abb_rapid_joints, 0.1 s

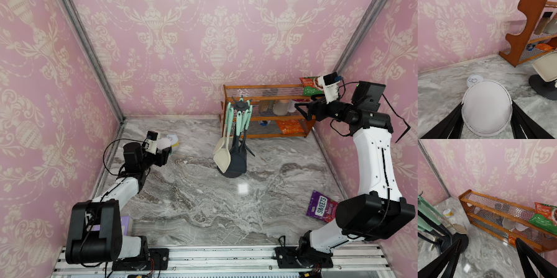R joints -16 90 102 -41 -44 -21, 436 -307 391, 80 50 -35, 52 -85 -2, 88. L joints 3 80 37 21 26 10, 406 251 165, 86 -39 -33, -41 -91 0, 65. Camera -121 60 857, 63 -1 -77, -1 -100 1
T_ROB_R: MoveAbsJ [-15.7,90.2,102.2,-40.9,-44.1,-20.9], vmax, fine, tool0;
T_ROB_R: g_MoveTo 88.0;
T_ROB_L: MoveAbsJ [3.3,79.5,36.6,20.9,25.5,9.7], vmax, fine, tool0;
T_ROB_L: g_MoveTo 64.7;

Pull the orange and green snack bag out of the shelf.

T_ROB_R: MoveAbsJ [-16.0,94.2,106.4,-36.4,-36.5,-15.7], vmax, fine, tool0;
T_ROB_R: g_MoveTo 88.4;
T_ROB_L: MoveAbsJ [3.6,79.9,34.8,23.7,24.2,8.5], vmax, fine, tool0;
T_ROB_L: g_MoveTo 54.6;
